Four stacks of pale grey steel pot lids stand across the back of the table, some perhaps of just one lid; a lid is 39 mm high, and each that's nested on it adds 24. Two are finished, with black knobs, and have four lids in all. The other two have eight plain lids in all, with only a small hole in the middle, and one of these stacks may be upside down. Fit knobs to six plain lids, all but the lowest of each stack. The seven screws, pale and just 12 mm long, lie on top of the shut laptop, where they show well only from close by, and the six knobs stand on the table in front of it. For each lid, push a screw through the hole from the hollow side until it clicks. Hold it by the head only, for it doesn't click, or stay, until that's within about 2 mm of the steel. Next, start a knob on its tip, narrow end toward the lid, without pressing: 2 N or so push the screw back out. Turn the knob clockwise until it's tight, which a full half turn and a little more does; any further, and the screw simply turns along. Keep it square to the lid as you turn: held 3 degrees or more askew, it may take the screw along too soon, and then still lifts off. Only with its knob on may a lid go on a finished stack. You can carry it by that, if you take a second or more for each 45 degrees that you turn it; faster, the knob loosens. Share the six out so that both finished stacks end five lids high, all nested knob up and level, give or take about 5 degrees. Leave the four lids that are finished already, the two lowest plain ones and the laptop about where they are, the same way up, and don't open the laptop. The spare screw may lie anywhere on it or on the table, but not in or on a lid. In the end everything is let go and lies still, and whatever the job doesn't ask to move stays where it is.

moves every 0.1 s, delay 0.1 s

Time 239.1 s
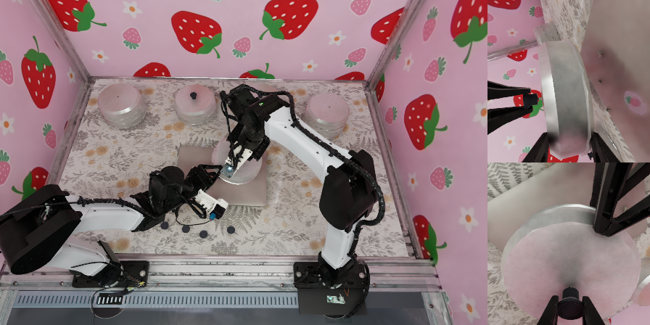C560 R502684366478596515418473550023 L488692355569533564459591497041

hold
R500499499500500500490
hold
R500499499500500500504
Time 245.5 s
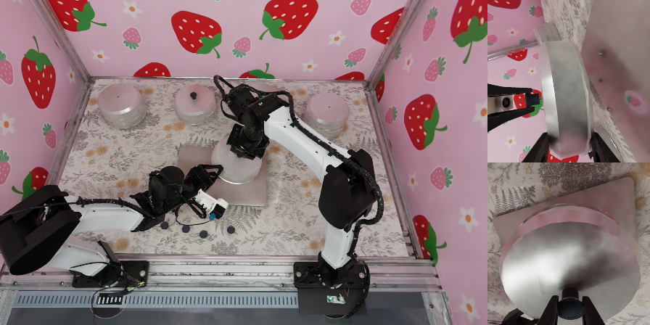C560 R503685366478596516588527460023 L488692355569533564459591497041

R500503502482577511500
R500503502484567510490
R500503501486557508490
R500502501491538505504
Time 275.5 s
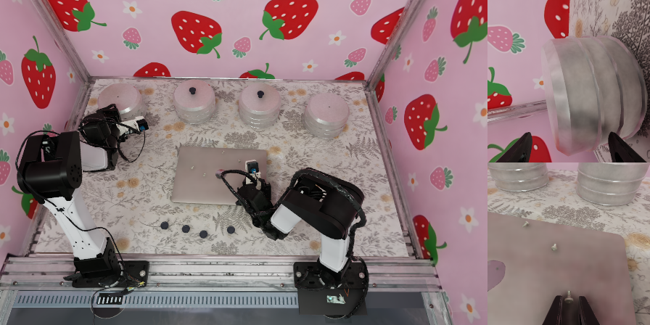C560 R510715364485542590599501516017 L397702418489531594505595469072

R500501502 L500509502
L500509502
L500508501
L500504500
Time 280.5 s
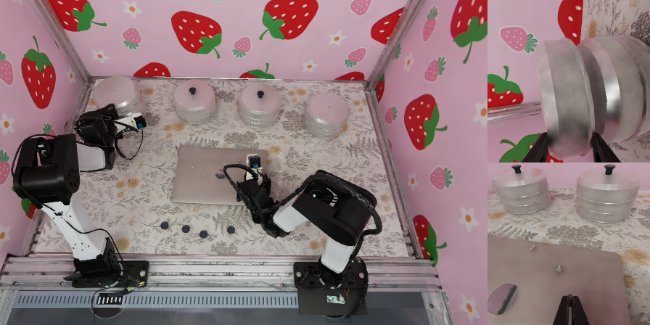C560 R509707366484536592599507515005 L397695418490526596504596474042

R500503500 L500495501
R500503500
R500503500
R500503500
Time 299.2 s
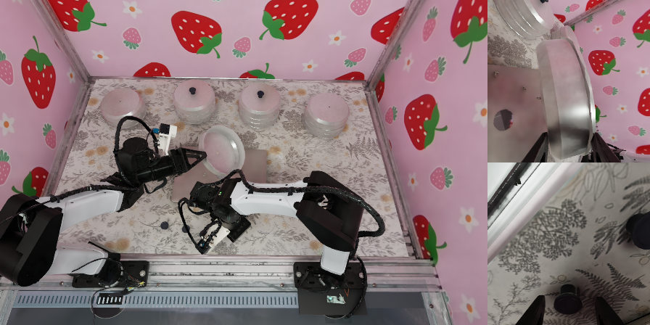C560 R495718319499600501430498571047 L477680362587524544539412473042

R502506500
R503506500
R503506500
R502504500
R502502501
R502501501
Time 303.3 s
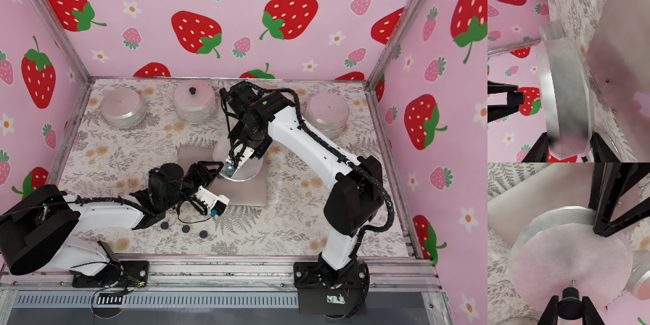C560 R504679364480596520418472550023 L488690357570532564463593495041

R496510500499498501500 L497508495
R496506499500498501490 L497508495
R497504499 L497508496
R496502500500499502504 L497506496
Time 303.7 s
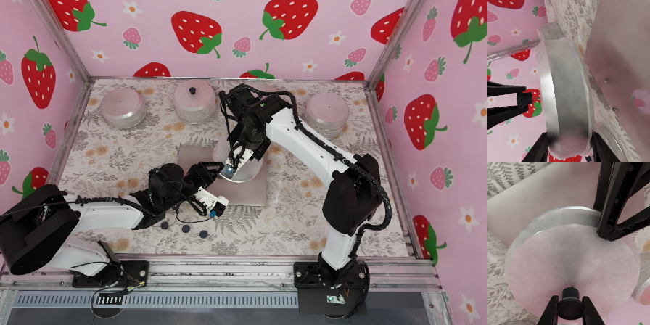C560 R504681364481596519417473549023 L488691356570532564460592498041

R496501501501499503500 L499503497
R495500501501499503500 L500501498
R495500501501499503500
R496499501501499503500
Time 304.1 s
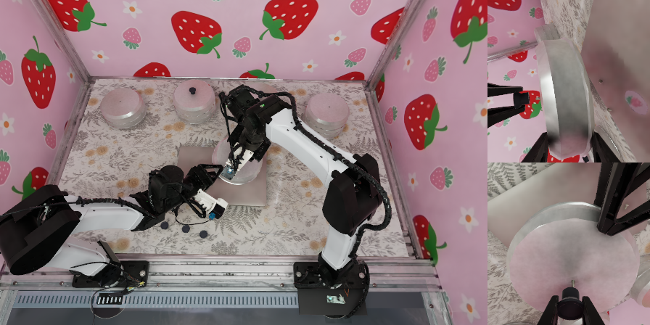C560 R504682364480596519417474549023 L488692355570534563459591497041

R497498501
R498498500501499501490
R499497500501500501504
R500497500
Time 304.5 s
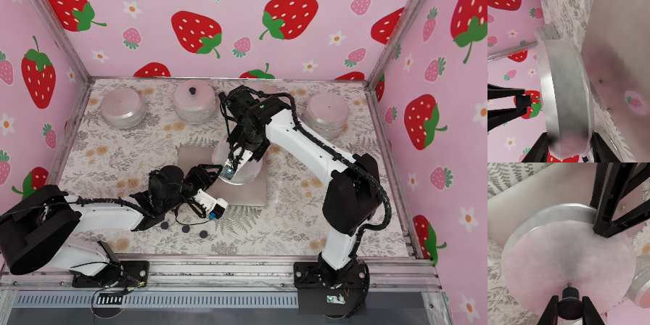C560 R503682365479596519417472548023 L488692355570534563459591497041

R500497500
R500497499500500500490
R500498499
R500498499500500500504
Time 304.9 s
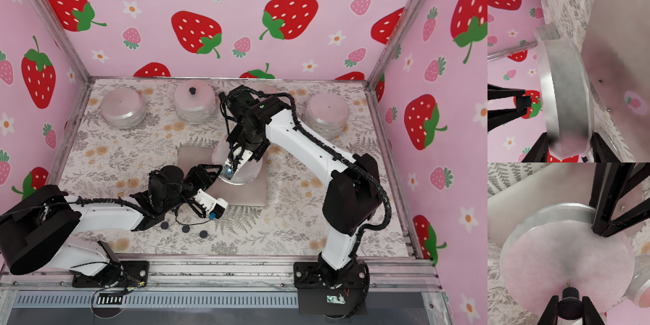C560 R502682365479596519417472548023 L488692355570534563459591496041

R500498499
R501498499
R500498499500500500490
R500498499500500500504
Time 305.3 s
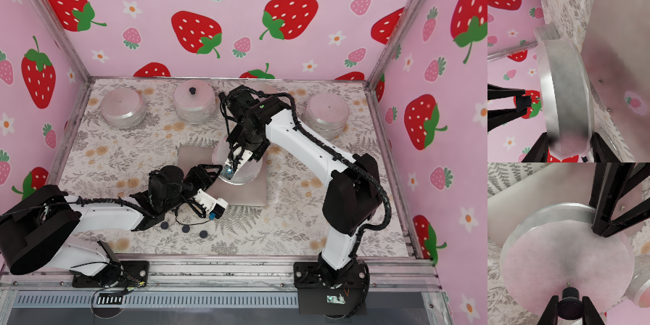C560 R502682365479596519417472548023 L488692355570534563459591496041

R500498499
R501498500
R500498500501500500490
R500498500
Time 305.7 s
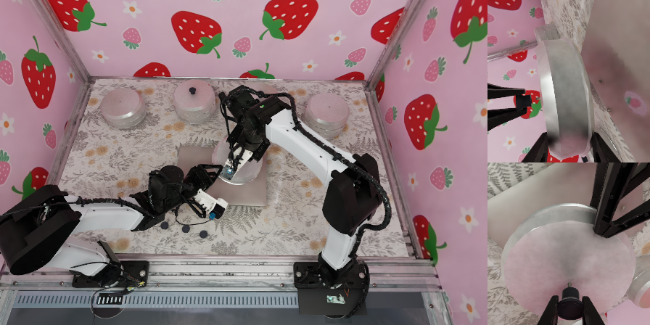C560 R503682365479596519417472548023 L488692355570534563459591496041

R500498501501500501504
R501499501
hold
hold
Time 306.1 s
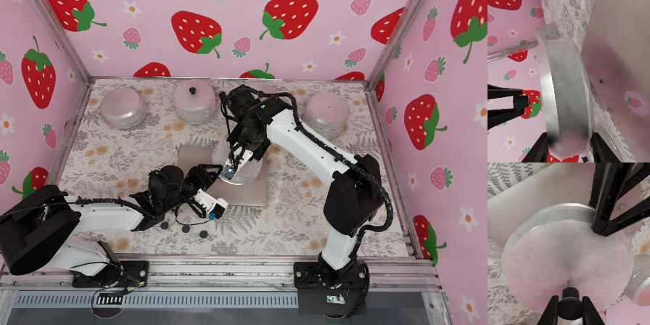C560 R503682364478596519417471548023 L488692355570533563459591496041

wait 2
R500502501
R500503501499500499500
R500504501
R501505502
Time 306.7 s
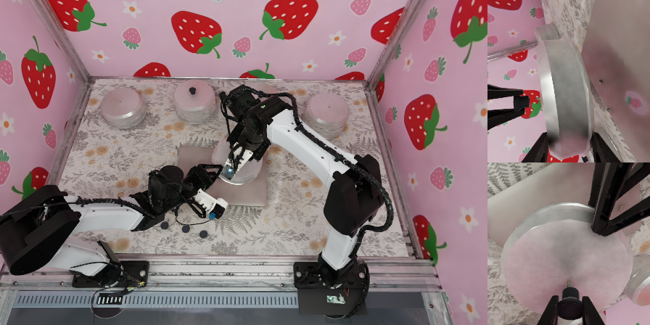C560 R503682365478596520417471548023 L488692355570533563459591497041

R501506502
R501506502
R500507502498501498500
R500509502498501498500
R500509502498501498500
R500510502497500498500
R500510502497500498500
R500510502498500498490
R500510502498501498504
R500510502497501498500
R500509502498501498500
R500505502
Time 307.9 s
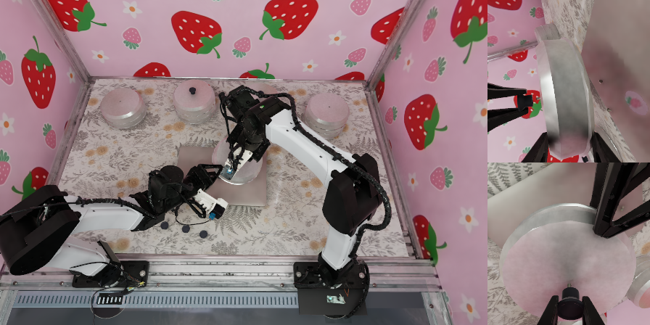C560 R502683365479596518417473548023 L488692355570534563459591496041

R500500501500500500490
hold
R500499501500500500504
hold
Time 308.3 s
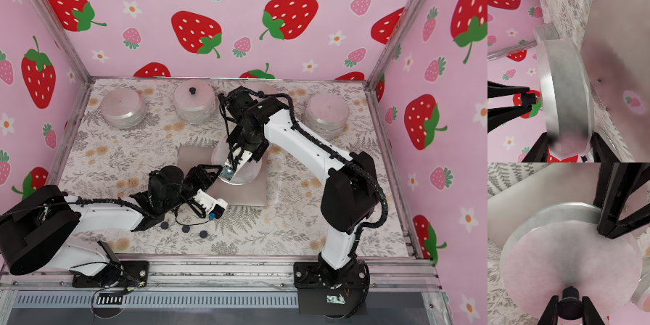C560 R503684365480596518417473549023 L487692355569534564459591496041

hold
hold
hold
hold
hold
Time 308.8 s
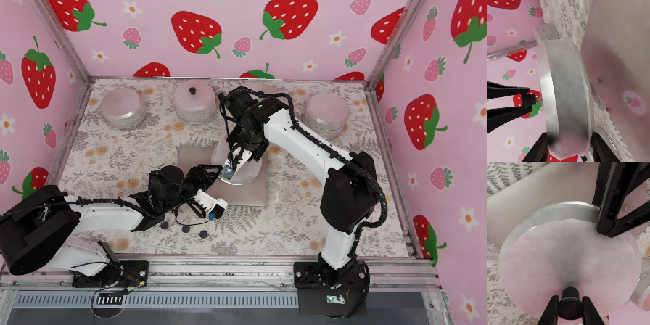C560 R502684365479596518417473549023 L487692355569534564459591496041

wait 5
R500501500
R499502500
R499503500
R499503500
R499502500
R499502500
R499502500500500500490
R499502500
R499502500500500500504
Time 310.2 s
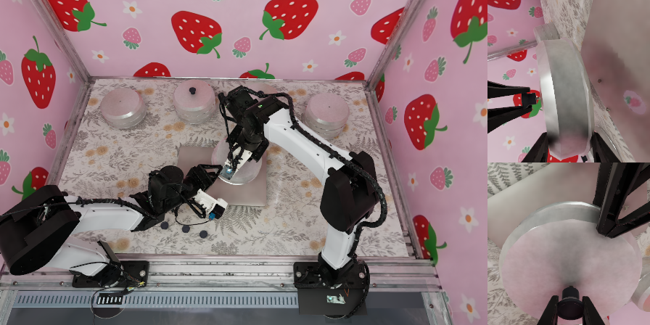C560 R503684365480596518417474549023 L487692355569534564459591496041

hold
R500502500500500500490
hold
R500502500500500500504
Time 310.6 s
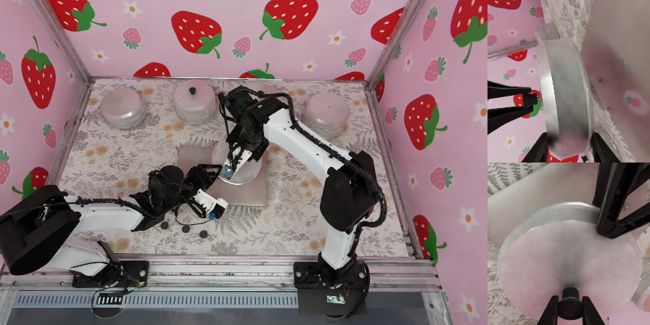C560 R502684365480596518417473549023 L487692355569534564459591496041

hold
R500502500499500499490
R500502500498501499490
R500502500497502499504
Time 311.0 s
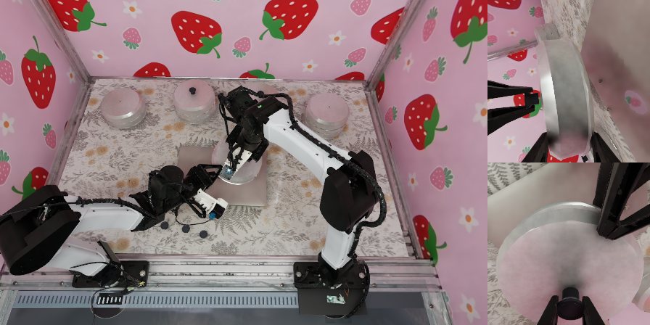C560 R502685365480596517417474549023 L487692355569534564459591496041

R501501500496511501500
R501499500495520503490 L501498500
R501499500493529504490 L501497500
R502499500492535505504 L501497500
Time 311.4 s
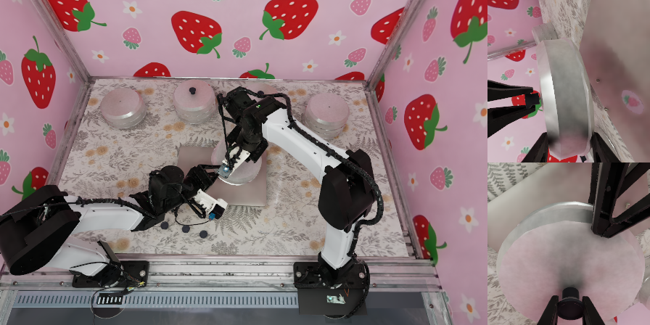C560 R502686366480597516422474558023 L487693355569535564458591496041

R502499500490545507500 L501497500
R501499500488553508490 L501497500
R501499500486562510490 L501497500
R501499500485568510504 L501498500
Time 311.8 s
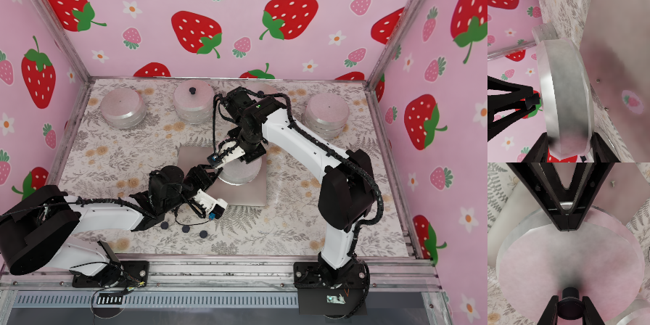C560 R502686366480597516454476586023 L487693355569535564458591496041

R501499500484572511500 L501498500
R501499500484574511490 L501498500
R501499500484576511490 L501498500
R501499500484576511504 L501498500
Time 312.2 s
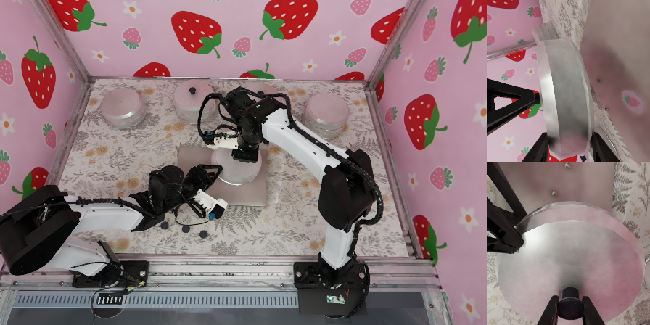C560 R502686366480597516520488597023 L487693355569535564458591496041

R501499501484576511500 L501498500
R502499501484576511490
R501499501484576511490
R501499501484576510504
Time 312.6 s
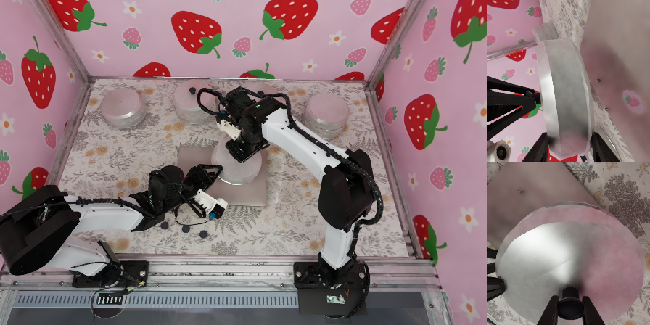C560 R502686366480597516580507560023 L487692355569534564459591496041

R501499501484576510500
R501499501484576510490
R501499501484576510490
R501499502484576511504
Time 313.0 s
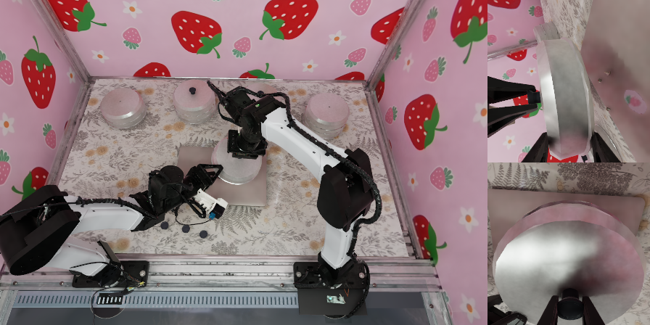C560 R502686366480597515597521491023 L487692356569534564459591496041

R501499502485576511500
R501500502484576511490
R501499503485572510490
R501499503486569509504
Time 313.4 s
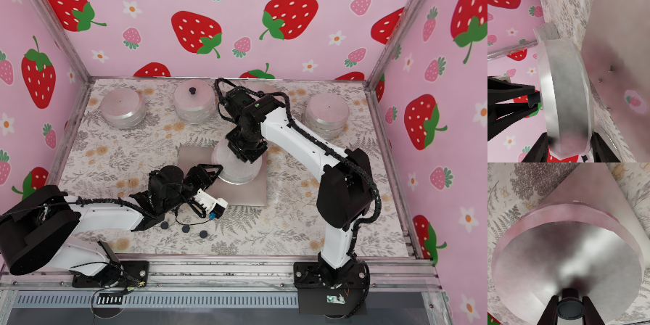C560 R502686365480597515564524427023 L487692356569534564459591496041

R501499502490551506500
R501499502493535504490
R502497501496520501490
R503495501498511500504
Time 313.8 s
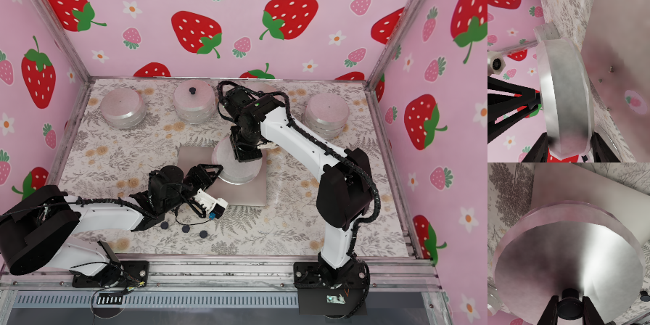C560 R502686366480597515522519404023 L487692356569533564459591496041

R503494500499506499500
R503494500500504499490
R503494500
R503495501500502499504 L499502500
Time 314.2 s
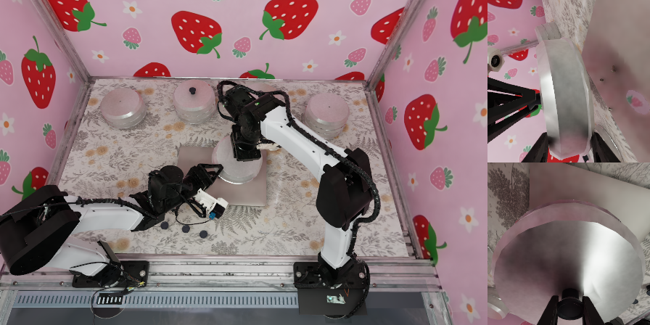C560 R502685366480597515515518403023 L488691356570533564460591497041

R503495501 L499502500
R502495501501501499490 L499502500
R502495501 L499503500
R502496501501501499504 L499503500
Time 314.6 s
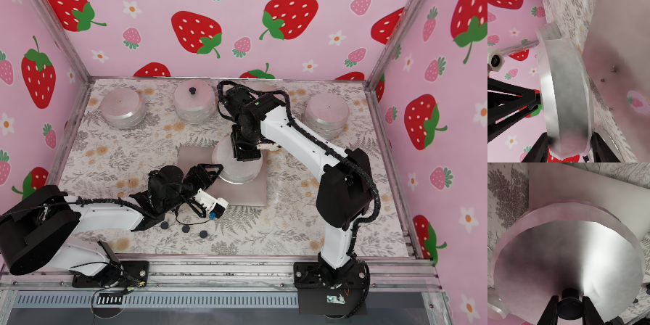C560 R502685365480597515515518403023 L488691356570532564460592497041

R502496501 L499503500
R502498501501501499490 L498504500
R501499501 L498505499
R501499501501500499504 L498505499
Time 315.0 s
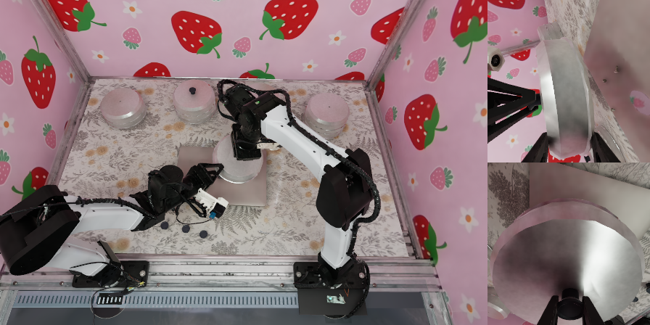C560 R502684365480597515514518403023 L488691356570532564461592498041

R501499502 L498505499
R501499502501500500490 L498505499
L498505499
R500500500500499500504 L498505499
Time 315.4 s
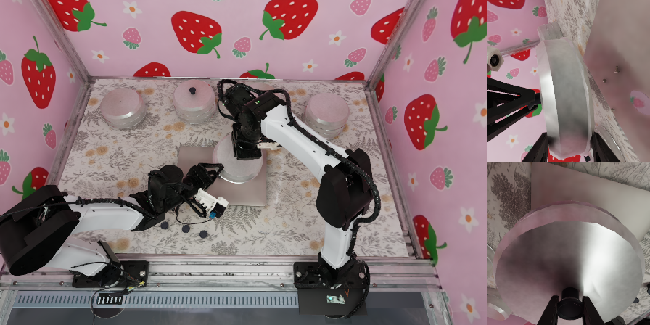C560 R503684366481597515514518403023 L488691356570532564461592498041

L498504500
R500500499500500500490 L499504500
L499502500
R500500500500500500504 L499502500
